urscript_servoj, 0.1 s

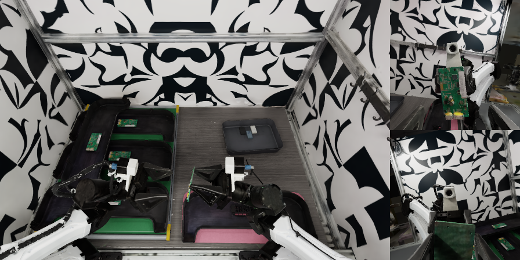R joints 37 49 23 53 -40 32, 151 -51 366, 15 93 33, 97 -9 -21, 47. L joints -36 58 25 61 49 -30, 145 30 348, 0 -96 28, -98 5 17, 72. Camera -104 -43 911, 61 -1 -79, -1 -100 1
servoj([0.6487, 0.8632, 0.4012, 0.9282, -0.7006, 0.5554]) # right
rq_move(122) # right
servoj([-0.6361, 1.0101, 0.4383, 1.0590, 0.8508, -0.5310]) # left
rq_move(51) # left

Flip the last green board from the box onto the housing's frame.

servoj([0.6807, 0.8045, 0.3771, 1.0495, -0.6255, 0.5916]) # right
rq_move(152) # right
servoj([-0.6771, 1.0317, 0.4451, 1.0689, 0.8444, -0.5279]) # left
rq_move(53) # left
